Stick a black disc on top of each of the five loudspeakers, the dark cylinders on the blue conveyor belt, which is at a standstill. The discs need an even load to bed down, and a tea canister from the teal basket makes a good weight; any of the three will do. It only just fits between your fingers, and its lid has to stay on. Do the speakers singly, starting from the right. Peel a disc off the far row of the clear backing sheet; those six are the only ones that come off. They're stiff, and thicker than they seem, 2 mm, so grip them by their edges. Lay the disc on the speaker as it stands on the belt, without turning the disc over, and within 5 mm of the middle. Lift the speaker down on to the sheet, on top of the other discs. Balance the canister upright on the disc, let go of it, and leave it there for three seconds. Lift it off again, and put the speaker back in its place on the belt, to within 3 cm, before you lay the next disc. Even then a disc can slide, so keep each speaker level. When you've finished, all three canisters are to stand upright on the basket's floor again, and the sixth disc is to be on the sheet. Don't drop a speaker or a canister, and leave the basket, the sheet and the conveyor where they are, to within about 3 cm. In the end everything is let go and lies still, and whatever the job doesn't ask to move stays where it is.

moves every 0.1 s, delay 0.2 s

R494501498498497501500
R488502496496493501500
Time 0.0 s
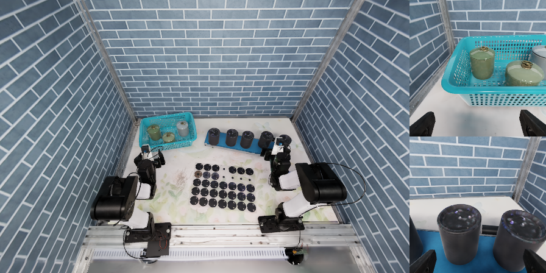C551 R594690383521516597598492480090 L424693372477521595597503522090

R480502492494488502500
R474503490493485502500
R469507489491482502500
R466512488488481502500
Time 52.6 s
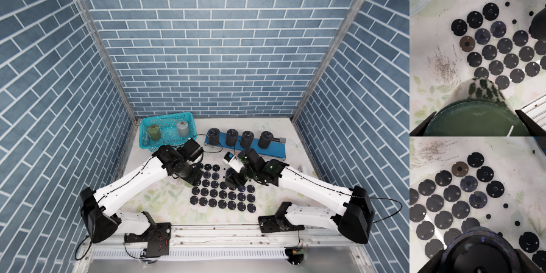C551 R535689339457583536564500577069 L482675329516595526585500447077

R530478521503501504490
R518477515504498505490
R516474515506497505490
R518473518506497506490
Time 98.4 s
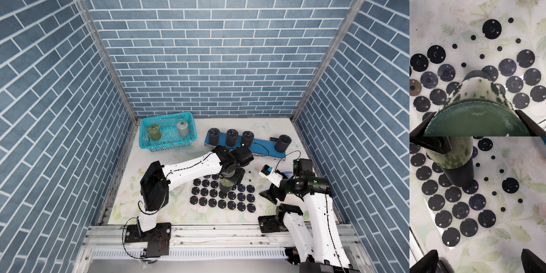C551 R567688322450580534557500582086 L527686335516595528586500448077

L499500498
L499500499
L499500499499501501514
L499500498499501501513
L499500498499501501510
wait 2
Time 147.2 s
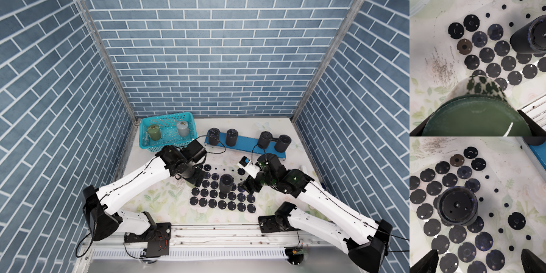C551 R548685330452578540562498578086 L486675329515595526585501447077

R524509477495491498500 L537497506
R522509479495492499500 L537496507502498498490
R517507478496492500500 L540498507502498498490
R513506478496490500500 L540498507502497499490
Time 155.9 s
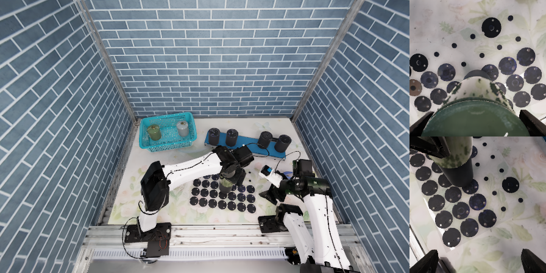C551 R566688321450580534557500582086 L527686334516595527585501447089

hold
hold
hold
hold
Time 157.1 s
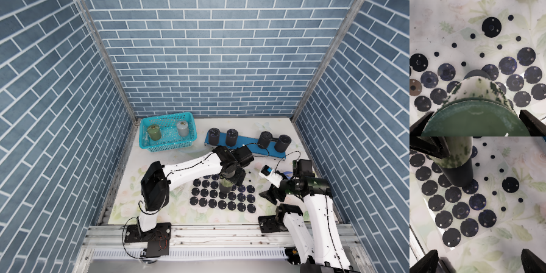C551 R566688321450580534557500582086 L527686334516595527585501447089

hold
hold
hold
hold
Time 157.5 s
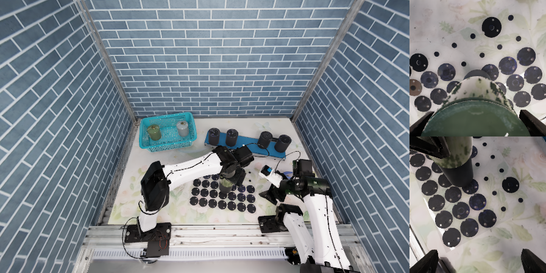C551 R566688321450580534557500582086 L527686334516595527585501447089

hold
hold
hold
hold
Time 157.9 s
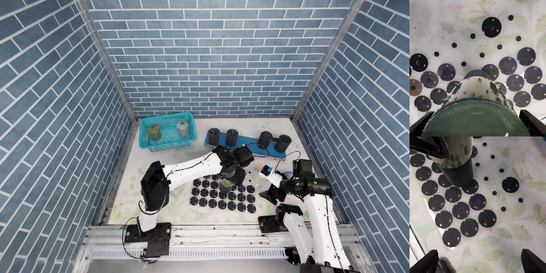C551 R566688321450580534557500582086 L527686334516595527585501447089

hold
hold
hold
L500500500500500499477
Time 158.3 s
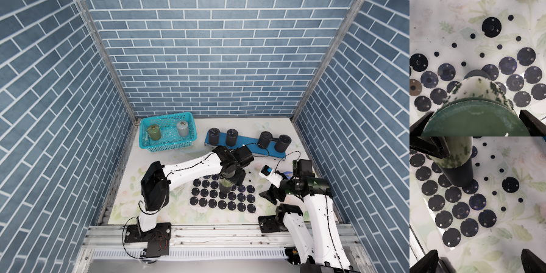C551 R566688321450580534557500582086 L527686334516595527585501447089

L500500500500500499477
L500500500500500500487
L500500500500500500489
L500500500500500500489
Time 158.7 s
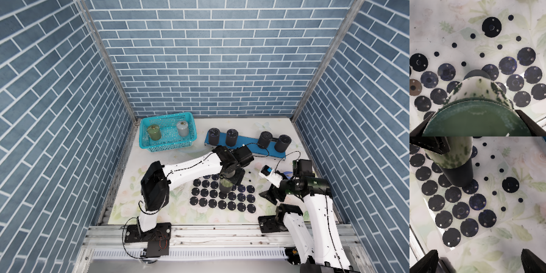C551 R566688321450580534557500582086 L527686334516595527585501447077

L500500500500500500489
L500493499501500498490
L499487499502500497490
L499476499502500497490
L499465499
L493457499501500498490
L489454500501500498490
R494500501 L473468497
R488500504 L459480494
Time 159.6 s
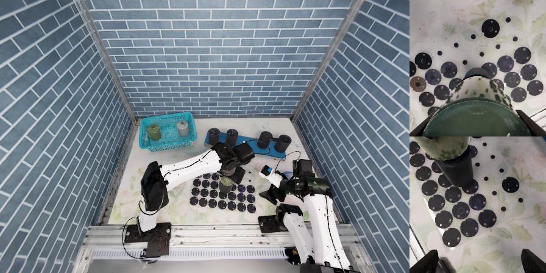C551 R566688321450580534557500582086 L526678334516595526585500447077

R487499506 L455485492
R487498511501505500500 L455485492
R487498515502508500500 L459486494503501496490
R485498516502508500500 L462489495504501496490
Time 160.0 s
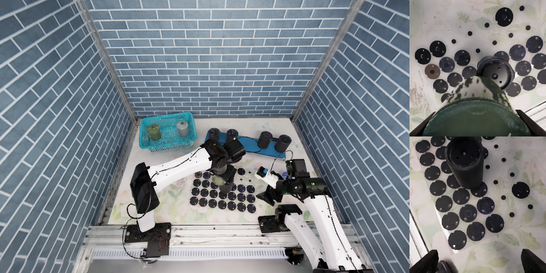C551 R561688320448580530551502586086 L513676332512596524586502448077

R483497519502509500500 L463490496504501496490
R480496522503509501500 L464490496504502495490
R479496522502509501500 L465491497504502495490
R472496525503509501500 L466491497504502495490
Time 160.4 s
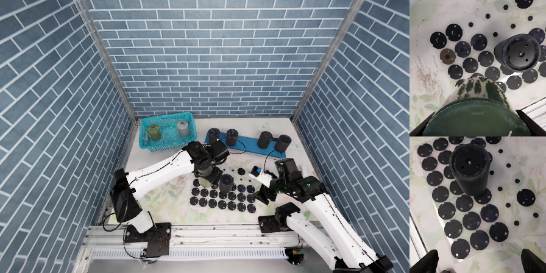C551 R555689321449581528550502587086 L498677329511597523586502449077

R466495527504509502500 L468492497504502495490
R471493526505509502500 L478493498504502495490
R468489529506510504500 L486493499504502496490
R464485530507509505500 L492494500504503496490
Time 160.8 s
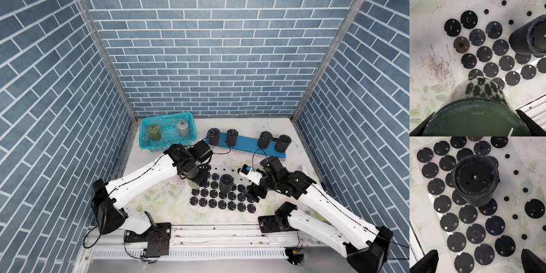C551 R545692323452584525550503587086 L485676328513596524586501450077

R459482529508507506500 L494495500503502497490
R468479526508506507500 L496494501503501497490
R472481525508506507500 L500492502504501496490
R475481523507506507500 L501493501503501496490
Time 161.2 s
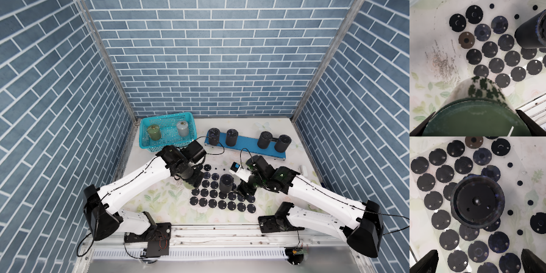C551 R536694328455585526553503585086 L483676328513596524586501448077

R473484521506504506500 L501493501504501496490
R475485519506504505500 L501493501504501497490
R478485518506504505500 L501493501504501497490
R481483517506503506500 L502494502503500497490
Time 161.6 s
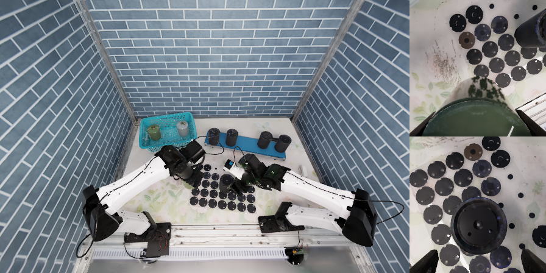C551 R531694330454585527554502584086 L482676327514596524585501448077

R484486516506503506500 L502496502502500498490
R486488514506503505500 L502499502
R486491513505503505500 L501500502
R487493513505503504500
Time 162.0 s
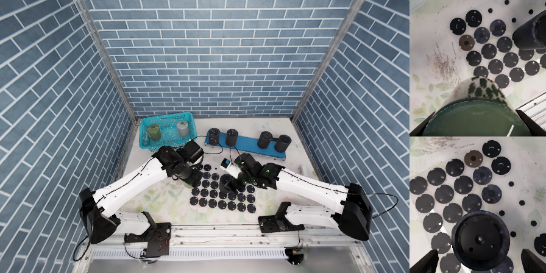C551 R528694332454584529555502584086 L482675328516595526585500448077

R489492512505503504500
R491491511505503504500
R493490510504503504500
R494491509504502504500
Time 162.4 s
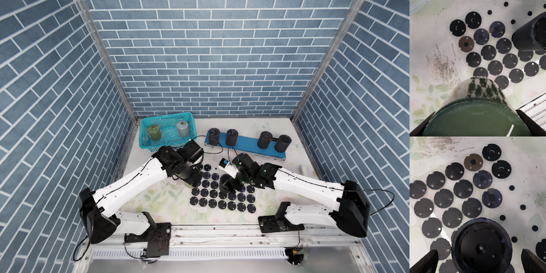C551 R526695333453583529555501584086 L483675328517595526585500447077

R495491509504502503500
R495491508503502503500
R496492507503502503500
R497493506502502502500
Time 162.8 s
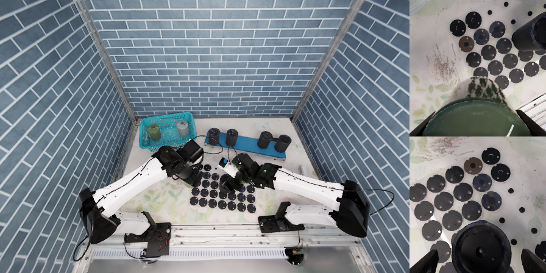C551 R525694334452582531555501583086 L483675328516595526585500448077

R497494505
R498495503
R499496502
hold
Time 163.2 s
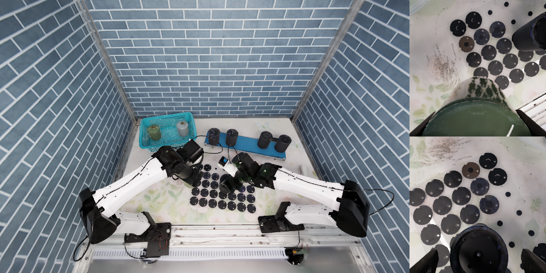C551 R524693335452581533557500582086 L483675328516595526585500448077

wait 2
R500508499
R501516498
R501524498
R504532496
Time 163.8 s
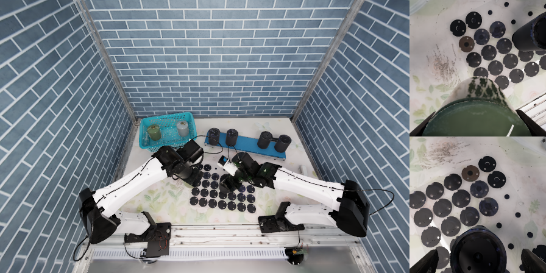C551 R524692336450580534557500582086 L483675328516595526585500448077

R503530497
R502523498
R500514499
R501509499
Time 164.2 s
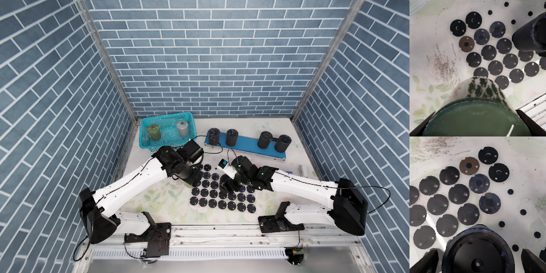C551 R524700335452581533557500582086 L483675328516595526585500448077

R502508498
R503509497
R504510496
R504510496
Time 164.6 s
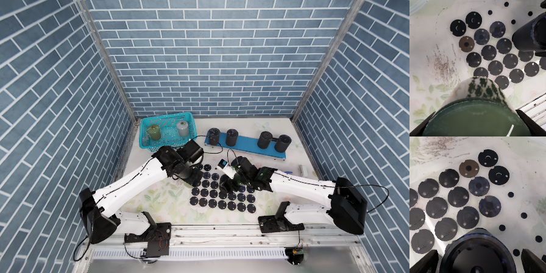C551 R524700336450580534557500582086 L483675328516595526585500448077

R504509496499499498471
R503506497499499499471
R501502498500500500485
R501502499500500500489
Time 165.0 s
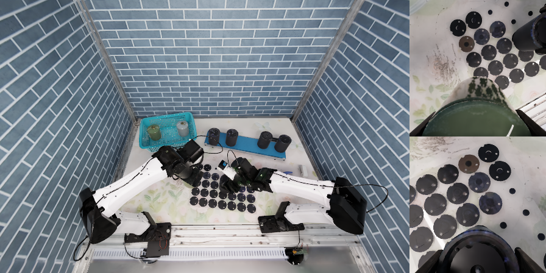C551 R524702335451581533557500582069 L483675328516595526585500448077

R501502499500500499489
R502502498500500499489
R501494499501500501490
R501487500502500503490
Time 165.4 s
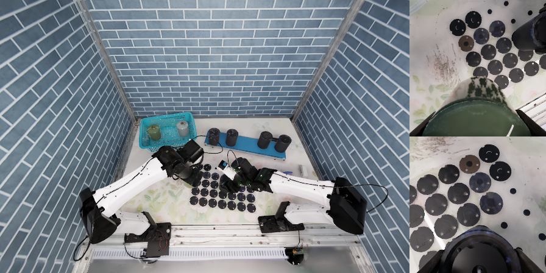C551 R524702335451580534557500582069 L483675328516595526585500448077

R501474500501500502490
R500462501501500501490
R499450507501499501490
R499440513502498502490
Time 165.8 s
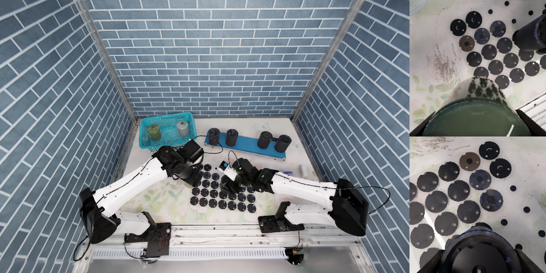C551 R527701333453582532557500582069 L483675328516595526585500448077

R507449523502496503490
R517462530502493502490
R522474531501491502490
R519479530501487502490
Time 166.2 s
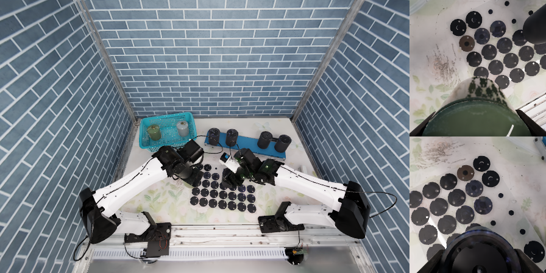C551 R529689341454582534559500581069 L483675328516595526585500448077

R514479531502484504490
R512477533503483505490
R504477524504485506490
R504476523505485506490
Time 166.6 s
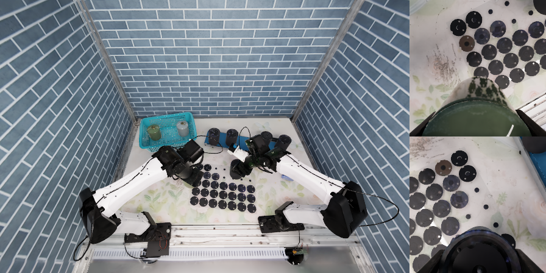C551 R540688352455584529556502583069 L483675328516595526585500448077

R507476526505485506490
R512476533504485506490
R509478527504488506490
R507479525504487506490
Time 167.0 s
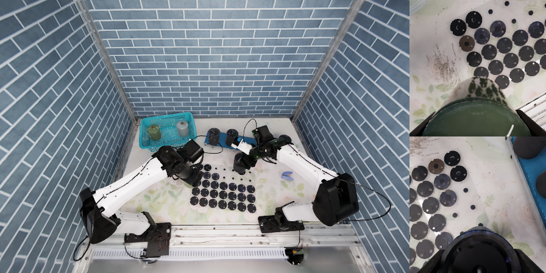C551 R545687361452584525549502587069 L483675328516595526585500448077

R508479525503486506490
R511479533503485506490
R509480527504488506490
R507482525503488506490
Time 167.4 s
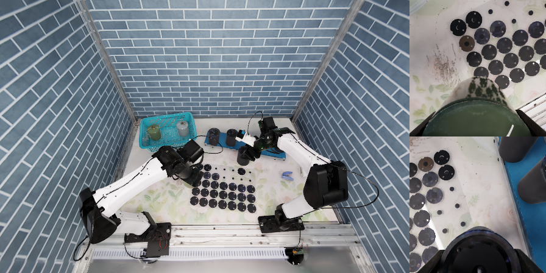C551 R551686371450584522543502590069 L483675328516595526585500448077

R506483525502487506490
R508484534502487507490
R507485526502490506490
R505487524502490506490
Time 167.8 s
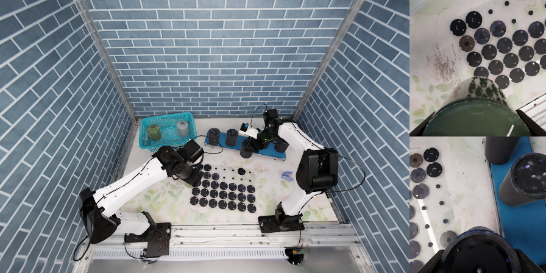C551 R556685382448583518535502593069 L483675328516595526585500448077

R502487525501489507490
R503487531501489507490
R502488524501491507490
R502494514500492507490
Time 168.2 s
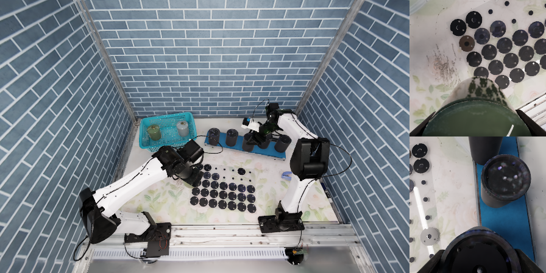C551 R559686393447583516529500596069 L483675328516595526585500448077

R498496507499493507490
R497498508499493507490
R497497509500495507490
R498495508500496507490
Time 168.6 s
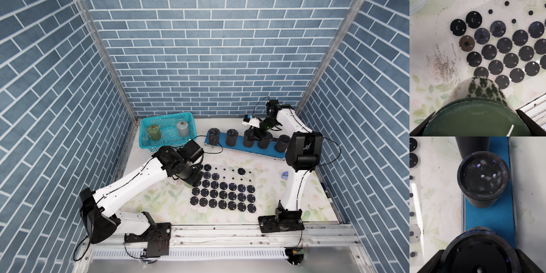C551 R562689399446583513524501597069 L483675328516595526585500448077

R497491505501496507490
R496490503501497507490
R495492501501497507490
R495494500500498508490
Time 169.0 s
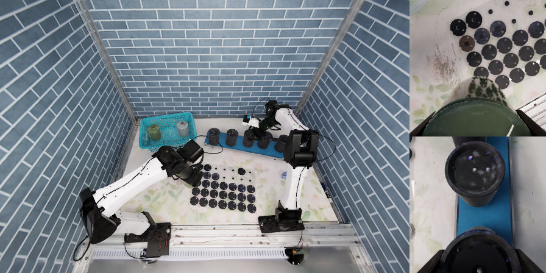C551 R563692401446584511522501598069 L483675328516595526585500448077

R495496500500498508490
R495498500500498507490
R495497499500498507490
R495495499500498507490
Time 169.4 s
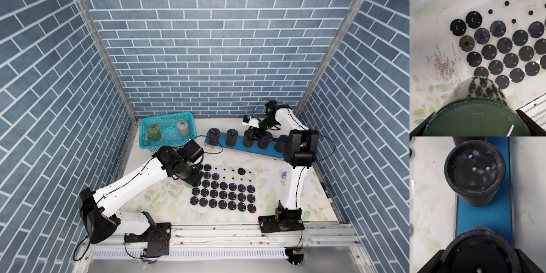C551 R563693401446583511521500598069 L483675328516595526585500448077

R495493499500499507490
R495493499499499507490
R495493498499499507490
R495492498499499507490
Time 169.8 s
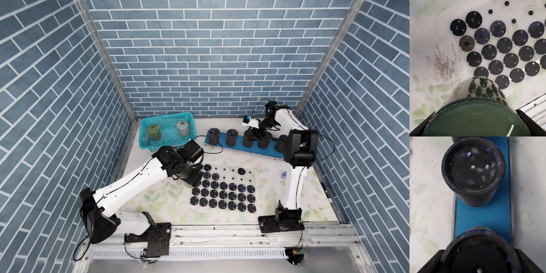C551 R563694401446583512521500598069 L483675328516595526585500448077

R495492499500499506490
R496493499500499505490
R497494499499499503490
R498495500
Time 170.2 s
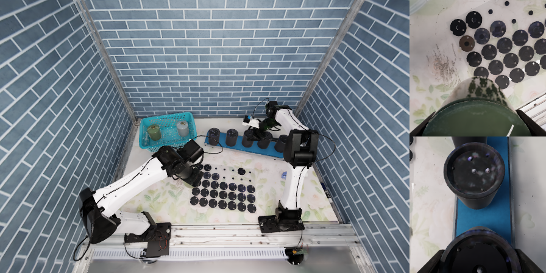C551 R562693401442581511521501598069 L483675328516595526585500448077

R499497500
hold
hold
hold
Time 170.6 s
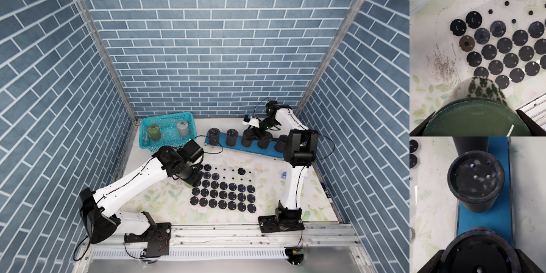C551 R561692401441580510520502598069 L483675328516595526585500448077

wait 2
R501503500
R501506500
R501509500
R501510500
R501511500
R501512501
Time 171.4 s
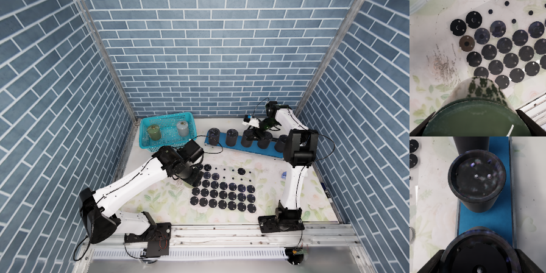C551 R561693401441580510520503598069 L483675328516595526585500448077

R501511501
R501508501
R501505502
R501505502
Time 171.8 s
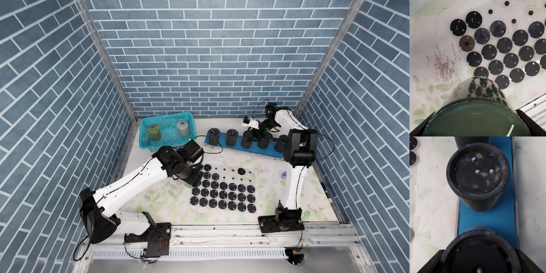C551 R561695401441580510520503598069 L483675328516595526585500448077

R501505501
R500505500
R501504500
hold
